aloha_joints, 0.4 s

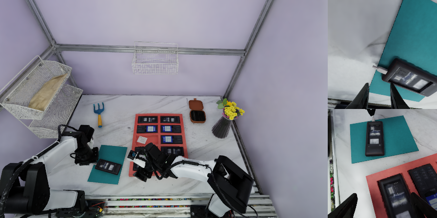R joints 58 91 47 -3 -12 -14, 184 58 75, 16 66 -73, 97 -24 -1, 81. L joints 1 79 45 -57 -1 -16, 203 308 51, -2 1 -100, 28 -96 -2, 32. Camera -98 -54 862, 65 0 -76, 3 -100 3
[0.023, 1.382, 0.792, -1.001, -0.021, -0.272, 0.34, 1.006, 1.596, 0.820, -0.053, -0.213, -0.239, 0.86]

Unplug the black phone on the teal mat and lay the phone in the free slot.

[0.029, 1.393, 0.805, -0.994, -0.015, -1.058, 0.34, 1.111, 1.812, 1.009, 0.004, -0.162, -0.179, 0.84]
